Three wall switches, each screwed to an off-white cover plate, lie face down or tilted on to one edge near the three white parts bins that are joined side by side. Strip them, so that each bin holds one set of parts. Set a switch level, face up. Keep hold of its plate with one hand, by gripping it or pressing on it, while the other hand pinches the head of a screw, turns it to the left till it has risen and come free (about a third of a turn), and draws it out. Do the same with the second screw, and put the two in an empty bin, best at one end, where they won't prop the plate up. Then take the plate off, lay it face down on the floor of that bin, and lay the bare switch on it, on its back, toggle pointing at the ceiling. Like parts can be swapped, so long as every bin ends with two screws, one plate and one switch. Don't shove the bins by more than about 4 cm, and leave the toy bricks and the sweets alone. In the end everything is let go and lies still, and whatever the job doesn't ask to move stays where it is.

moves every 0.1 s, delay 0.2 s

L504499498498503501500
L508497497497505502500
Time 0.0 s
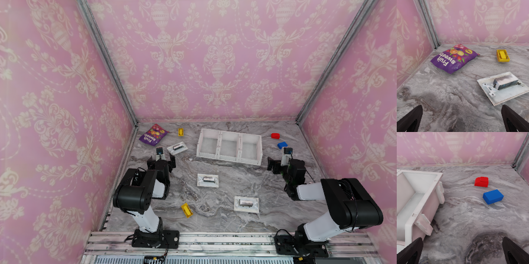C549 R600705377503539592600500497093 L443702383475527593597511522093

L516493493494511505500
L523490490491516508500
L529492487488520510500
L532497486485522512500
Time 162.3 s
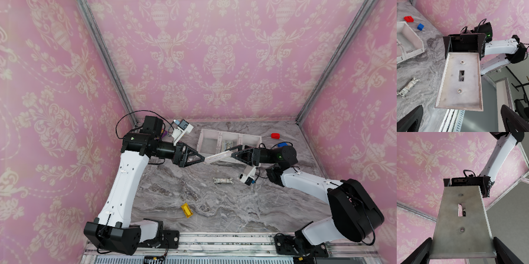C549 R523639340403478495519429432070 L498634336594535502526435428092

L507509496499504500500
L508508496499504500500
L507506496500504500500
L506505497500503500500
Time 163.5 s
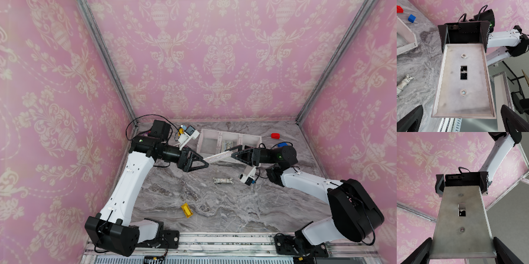C549 R523639340403478494520429432070 L502640334593535494521434428092

L501501499499501500460
L501501499499501500460
L501501499499501500474
L501501500500500501478
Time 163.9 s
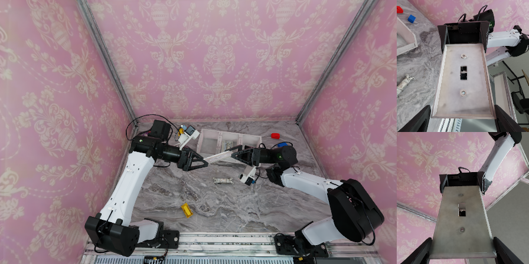C549 R523639340402478494519429432070 L502640334594535494520434428072

L501501500500500501478
L501501500500500501478
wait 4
R500499499500500500514
R500499499500500500510
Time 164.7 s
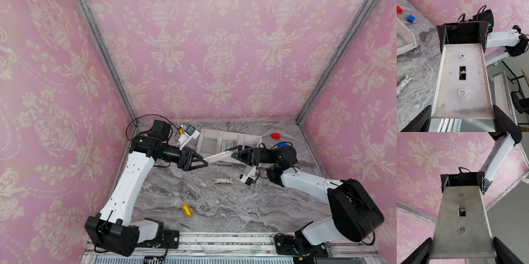C549 R523639340402479494519429432070 L502640334594535494520434428070

R500499499500500500508
L497500503
L497499503
L498499502
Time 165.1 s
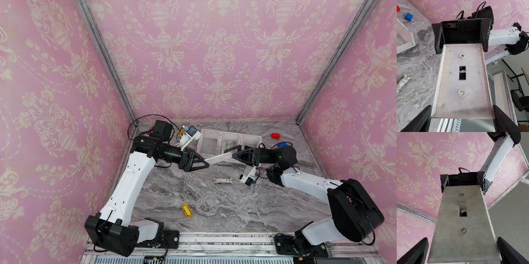C549 R523639340402479494520429432080 L503640333593536493519434427070

R506501501 L498499502
R512502501 L499499501
R521504502499501501500
R528507503497502501500
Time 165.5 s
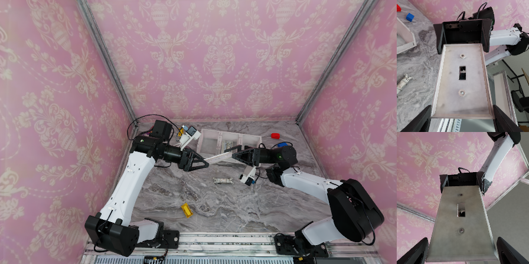C549 R523639340403478494520429432080 L503640334593536493520434428070

R525508505491504502500 L500504506500498502490
R519505506486506504500 L501508513500496504490
R512503508482507505500 L502517525501492508490
R511500512481510507500 L504524534502489511490
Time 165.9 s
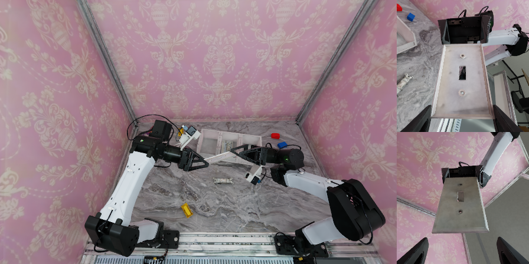C549 R530640341403476498519426435080 L503641334593537494522434428070

R510500514483510506500 L504524533502489511490
R510504518481512506500 L504526535502488513490
R510507520479512506500 L504527538502487514490
R510509520480512505500 L504526537502488513490
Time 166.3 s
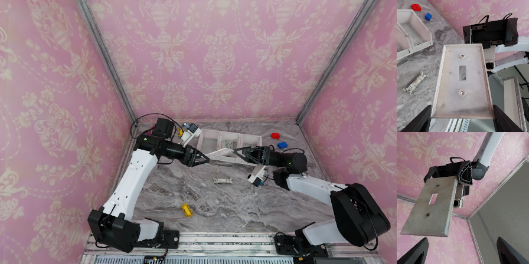C549 R532638342405471508520420444080 L503647343588546504536437431070

R511510521479512505500 L503527539503487513490
R511512521479513505500 L503527541504486514490
R511513519480512505500 L503523538505487513490
R512515520480513505500 L503524540505487513490
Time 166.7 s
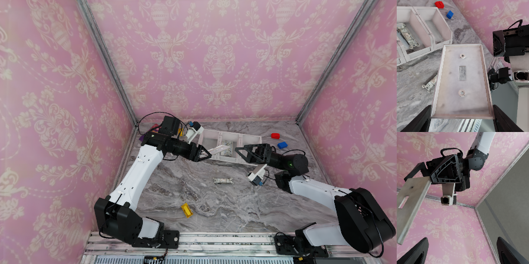C549 R535638346408468521519413455080 L504656354580558513552443437070

R514517521479513505500 L503523543505486514490
R513517519480513505500 L503519541506487513490
R514519518480513505500 L503518542507486513490
R516521518480513506500 L503517544507486513490
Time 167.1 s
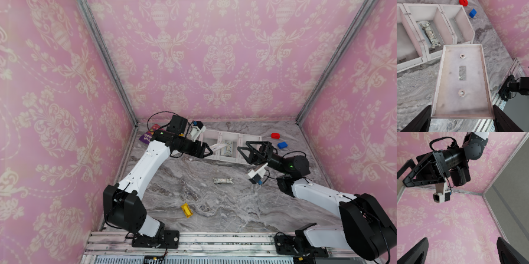C549 R538639350412468536520408466080 L505666364569570521567451444070

R515521517481512505500 L503514542507487512490
R516522517481513505500 L503515544507486513490
R518523516481514505500 L502517544507485514490
R517523514483513505500 L502514541507486513490
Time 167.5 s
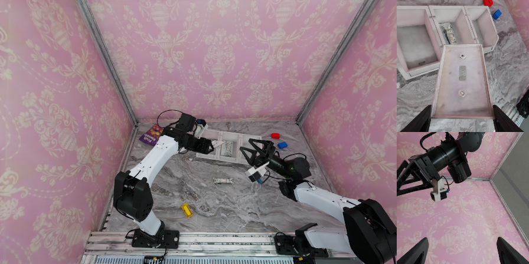C549 R541642353418470548522405477080 L506673373558577528577461450070

R517526514482513505500 L502516542507486513490
R518528514482514505500 L501516543507485514490
R518527511483513505500 L502514541507487513490
R520528510483514505500 L502516541507486513490
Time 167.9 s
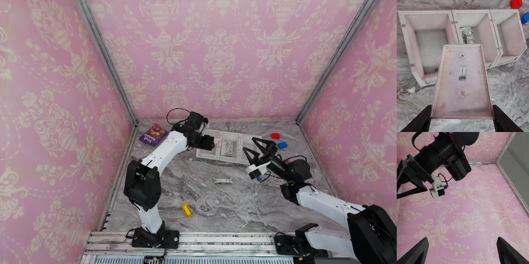C549 R546646357427474563525404489080 L507681385540584536588475460070

R522529510482515505500 L501518542506486514490
R520528509484513505500 L501514537506487512490
R523532508483515505500 L500512531505488511490
R526538508481517505500 L497510523504489510490
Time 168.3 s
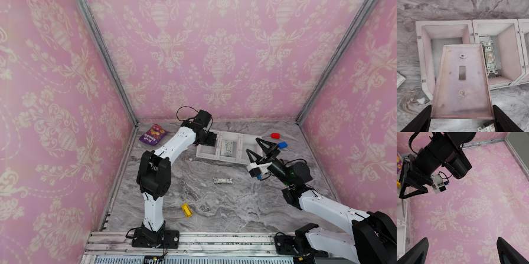C549 R552651359437479575529404498080 L509688397526587542594487470070

R531542506480519506500 L498504516504492508490
R534542505480521506500 L498501509503495506490
R536545503480522506500 L497500503502497504490
R535543501481521506500 L499499502502498503490
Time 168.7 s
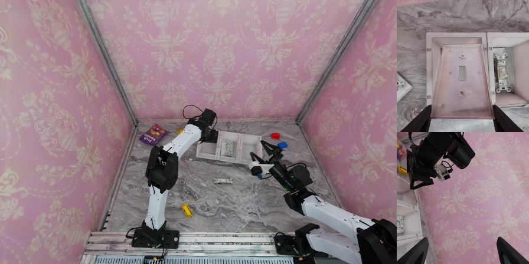C549 R558658361449487585534406506080 L509691402518587546597493476070

R528536501485517504500 L499499502502498503490
R525533500488514503500 L500499502502498503490
R522530498489512502500 L500499502
R520528496491511502500
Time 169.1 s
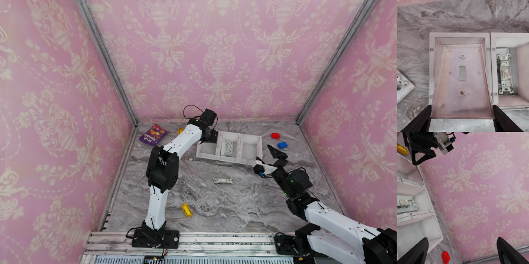C549 R568667361467499594541410513080 L508691402515587547597495477070

R518523496492510502500
R515521497493509502500
R511518497494506501500
R509517497495505501500
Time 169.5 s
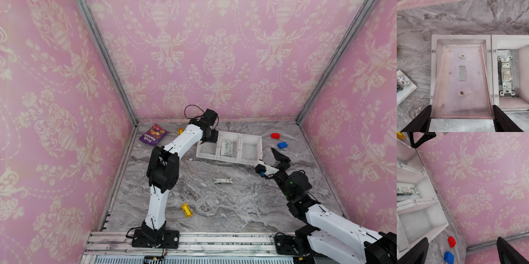C549 R572672361476505597544412515080 L508691403513587548598497478070

R509517497495505501500
R510517496495505501500
R510517496495505501500
R507514496496504500500
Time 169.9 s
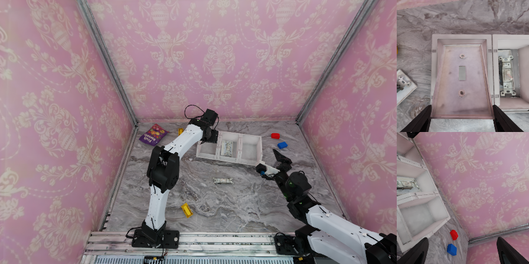C549 R574674361480507598546413515080 L508691403513587548598497478070

R505513497493504523500
R503512497490505546500
R502510498487506565500
R502509498486507575500
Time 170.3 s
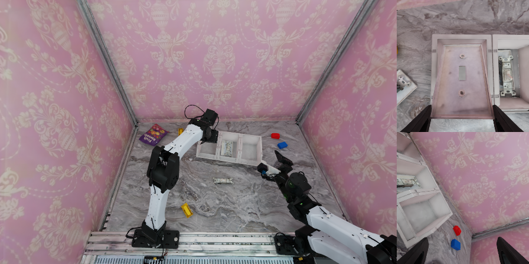C549 R576676360484509598560422517080 L508691403513587548598497478070

R502508498485507580500
R502508498485507582500
R502508498485507583500
R501508498485507583500
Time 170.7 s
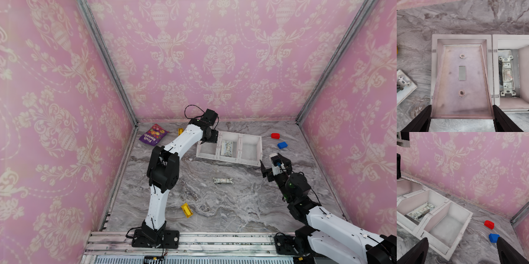C549 R576675360484509598597484518080 L508691403513587548598497478070

R501507498485507584500
R501507498485507584500
R501507498486507584500
R501507498486507584500
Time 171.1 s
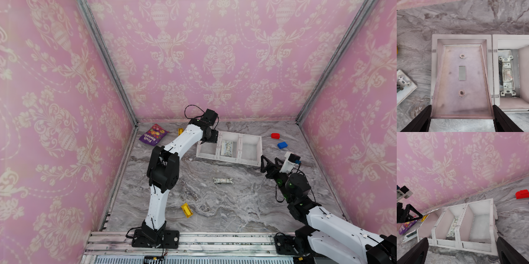C549 R577676360484510598579561507080 L508691403513587548598497478070

R502507498486508584500
R502506499486508583500
R502506499489506560500
R501506499493503537500
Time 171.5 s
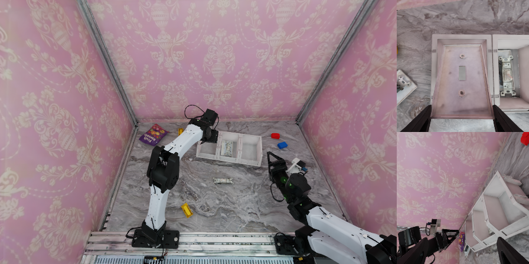C549 R577676360484510598509599492080 L508691403513587548598497478070

R501507499496502518500
R501506499498501508500
R501507499499500503500
R501507499
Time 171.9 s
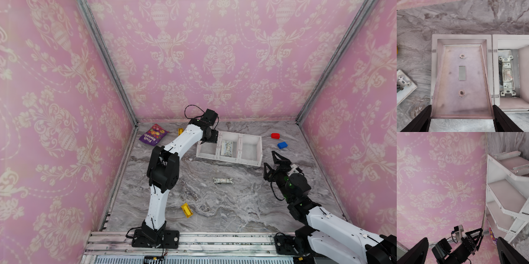C549 R577676360484510598479597487080 L508691403513587548598497478070

R501506499
R500503499
hold
hold
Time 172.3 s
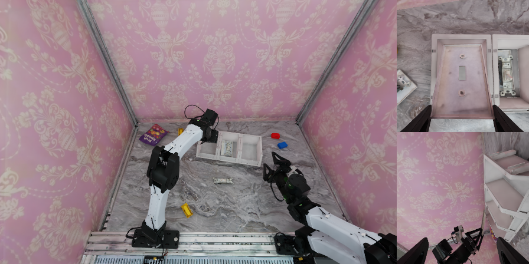C549 R577678360484510598477596486080 L508691403513587548598497478070

hold
hold
hold
L500504501
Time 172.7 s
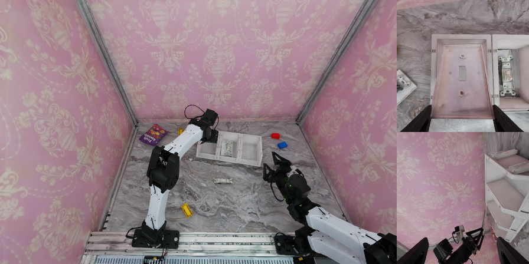C549 R577678360484510598477596487080 L508691403513587548598497478070

L501508502499500500490
L502518504497500501490
L502527507496500502490
L502532509495500503490
L502533510495500503490
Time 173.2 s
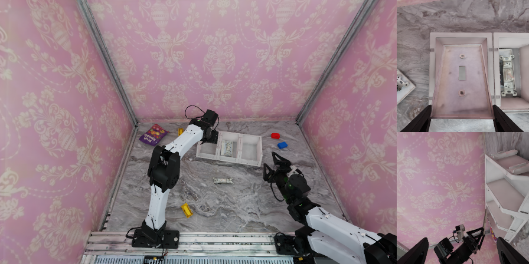C549 R577678360484510598478597487080 L509695403512588545598497478070

L502528510496500503490
L502524508497500502490
L500519505497500502490
L499515504
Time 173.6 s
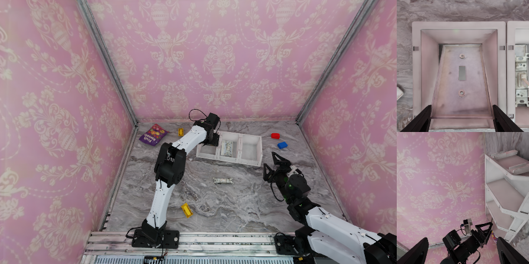C549 R577678360484510598478597487080 L510705406510591541598499478070

L499510504
L498508503
L498504503
L498504502
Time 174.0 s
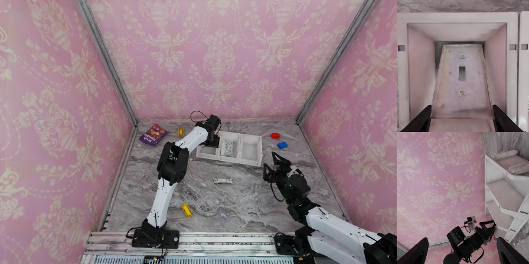C549 R577678360484510598478597487080 L511709406509592539598500478070

L498504502
L498504502
L498504502500500501514
L498504502500500501505
L498504502
L498502502500500501495
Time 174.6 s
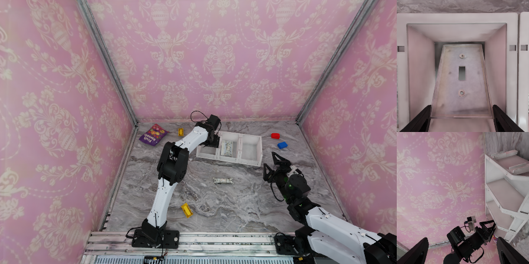C549 R577678360484510598478597487080 L510710407509592539598500478079

L498501502
L498499502
L498499502
L499499501
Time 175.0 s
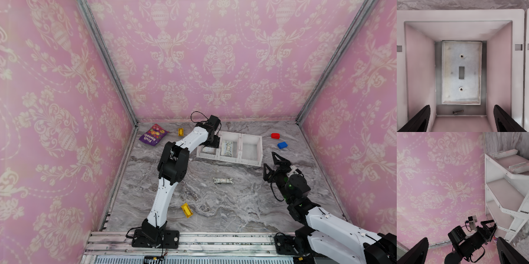C549 R577678360484510598478597487080 L510711407508592538598500478074

hold
hold
hold
L499494498500500500479
L499488496500500500479
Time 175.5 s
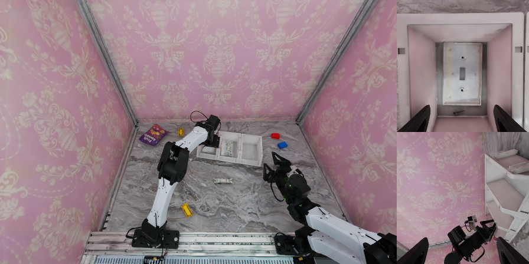C549 R577678360484510598478597487080 L510710407509592539598500478074

L497475490500500500479
L496463484500500500490
L494457472500501500495
L494451463
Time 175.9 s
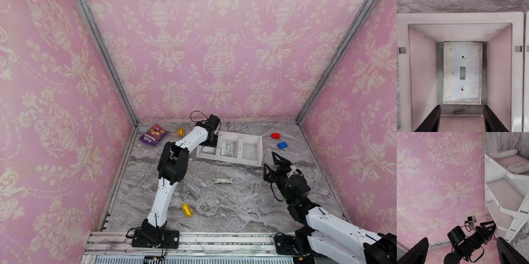C549 R577678360484510598478597487080 L510710406508593537598501478045

L494457462502501499500
L498474459502508499500
L500490458502513499500
L503502460502519498500
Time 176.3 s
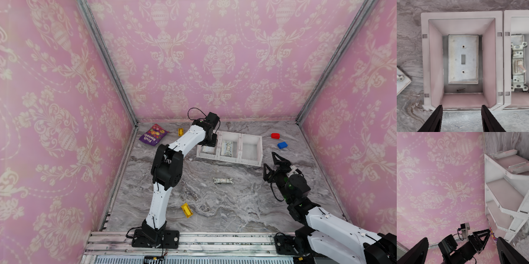C549 R577678360484510598478597487080 L508698399509592539597500476045

L511501467505525495500
L517497473507528492500
L520497474508530491500
L521496474508531491500
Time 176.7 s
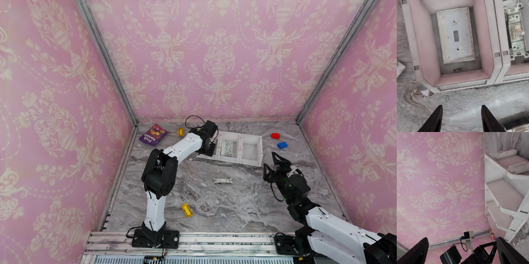C549 R577678360484510598478597487080 L506703385515592536591502458045

L522497473508532491500
L522497472508532491500
L522498470508532491500
L521498469508532491500
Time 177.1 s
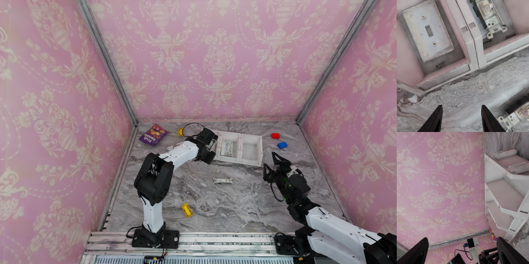C549 R577678360484510598478597487080 L509706378528590533576500435045

L521498469508532491500
L521498469508533491500
L521498468507533491500
L520498467507532491500
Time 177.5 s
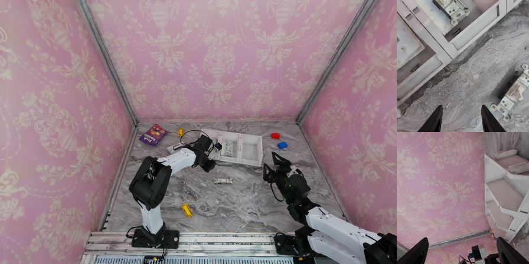C549 R577678360484510598478597487080 L512710370539588528558500418045

L519498468506530491500
L516495473505525491500
L515494476505522491500
L513493478504519492500
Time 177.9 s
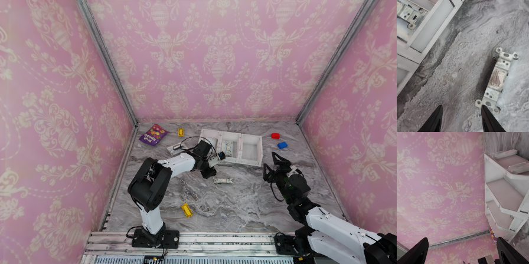C549 R577678360484510598478597487080 L515713362549585518531502405045

L511494478503517493500
L511493479503515493500
L510494480502514494500
L509494480501513494500
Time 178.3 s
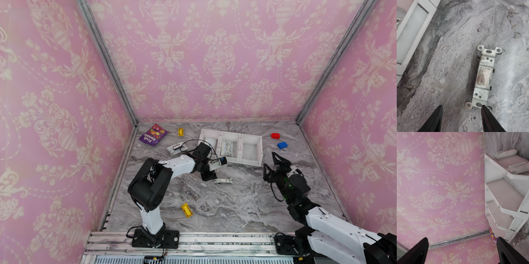C549 R577678360484510598478597487080 L517714359553583514519504402045

L509494480501513494500
L508495480501512494500
L506496482500509495500
L506494484499507495500
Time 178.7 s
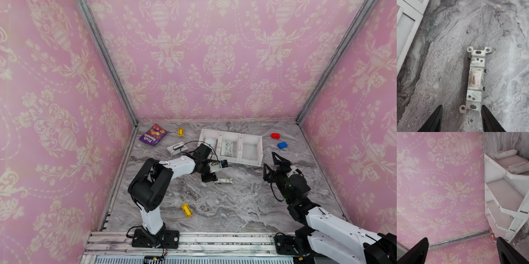C549 R577678360484510598478597487080 L518715356556582510508506401045

L505493487499505495500
L505493488499504495500
L505493488499504495500
L504493488498503495500
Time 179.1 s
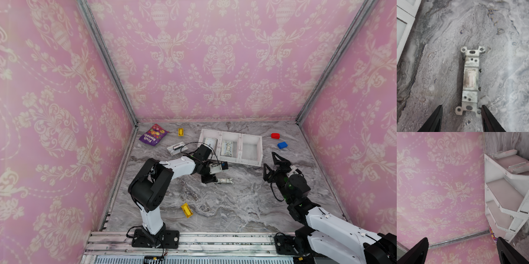C549 R577678360484510598478597487080 L518715355557582509505507400045

L504493490499503496500
L503494494499502497500
L502496497
hold
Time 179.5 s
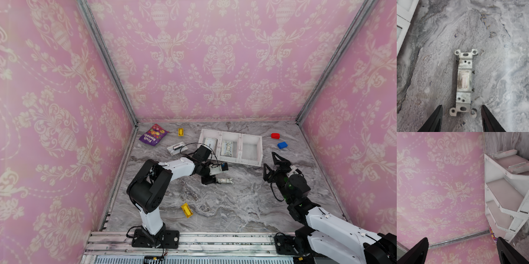C549 R577678360484510598478597487080 L519714353559580506503506400045

hold
hold
hold
hold
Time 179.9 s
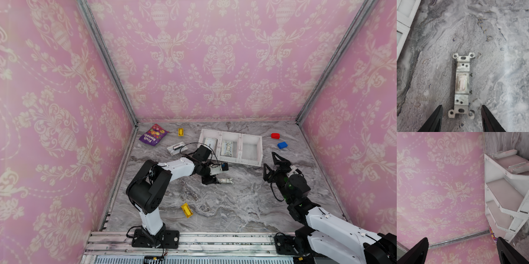C549 R577678360484510598478597487080 L520713352561579505502505400045

hold
L502504500
L505508500498500502500
L511515501497501502500
L515520503495501503500
L514518506496501503500
L513514507497500502500
L512511506498500502500
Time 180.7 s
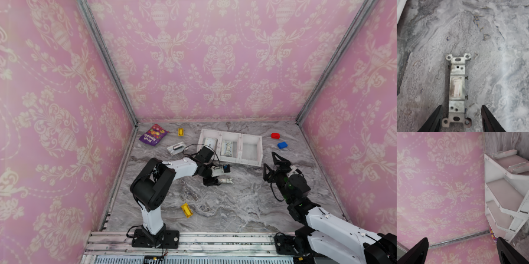C549 R577678360484510598478597487080 L523718351559581501499501400045

L511512505497500502500
L510512505497500502500
L507511504497499502500
L505509504
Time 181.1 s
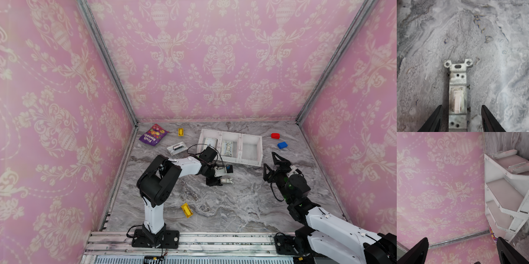C549 R577678360484510598478597487080 L526720352558582499497500400045

L504507503
L503506503
L503505504
L503505504
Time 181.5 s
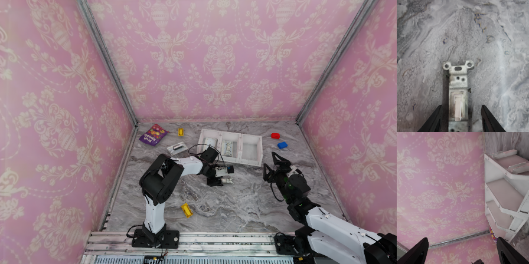C549 R577678360484510598478597487080 L526721352557582498497499400045

L502504503
L501503501499499501460
L500501500500499501460
L500500500500500500477
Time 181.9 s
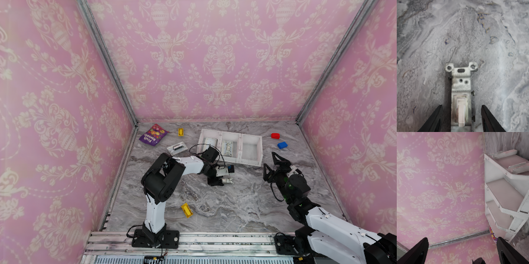C549 R577678360484510598478597487080 L527722353557582497498498400023

L499500501500500500479
L499501501501500500479
L499500501501500500479
L499498501
L499496501
L499493501
L499491501
L499491501
L500491501
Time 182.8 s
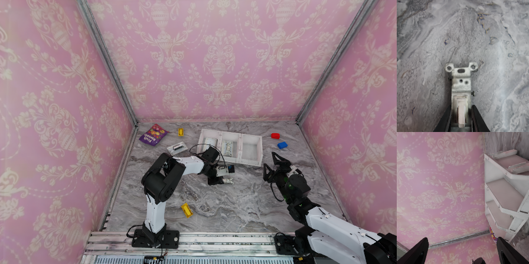C549 R577678360484510598478597487080 L527722352557582497498497400022

L500491502
L500491502
L500491502
L500491502
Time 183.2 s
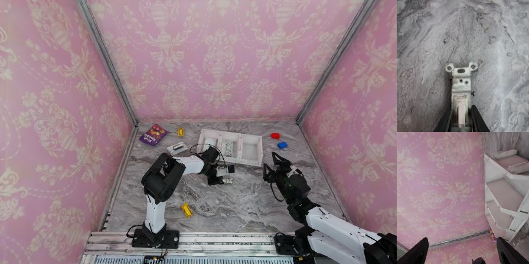C549 R577678360484510598478597487080 L527722352556583496498497400022

L501492502
L501492502
L502493502
L502495502
L501498502
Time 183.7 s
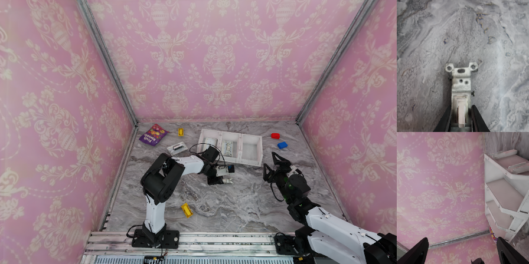C549 R577678360484510598478597487080 L527720352557582497498498400022

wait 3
L501494500
L500488501500499500490
L498478506500494500490
L495470511500489500490
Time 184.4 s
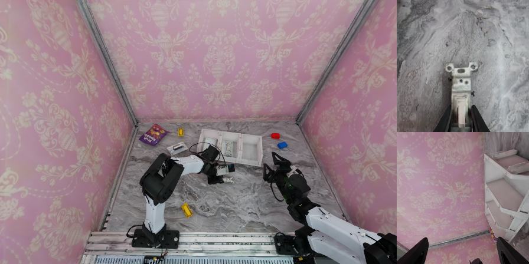C549 R577678360484510598478597487080 L527719353557582498498498400022

L491468518499482500490
L487470523498477500490
L484476527497473500490
L482479528497471500490
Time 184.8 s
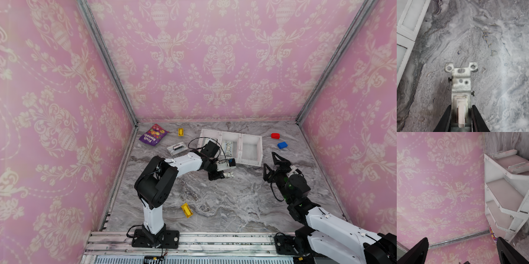C549 R577678360484510598478597487080 L527708357558581507510501401022

L483481528498470500490
L484480530498469500490
L484482532499469499490
L484483533499468499490
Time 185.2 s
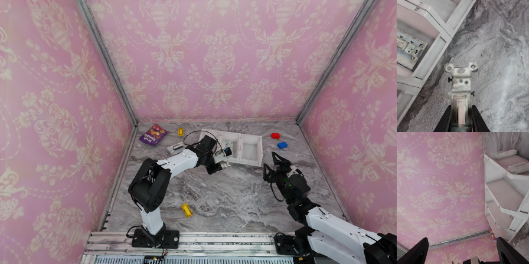C549 R577678360484510598478597487080 L523702364555581519533500405022

L483488533500468499490
L483489533500468499490
L482493534501468498490
L482495535501468498490
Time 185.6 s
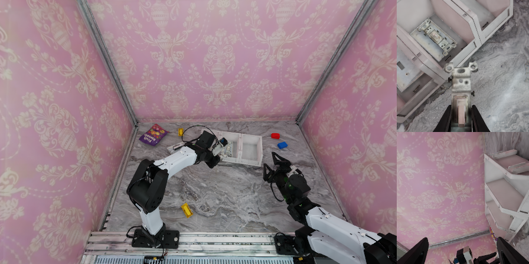C549 R577678360484510598478597487080 L519697374547581535560499420022

L482501536501468498490
L483504537501468498490
L484511538501467499490
L483515538501467499490
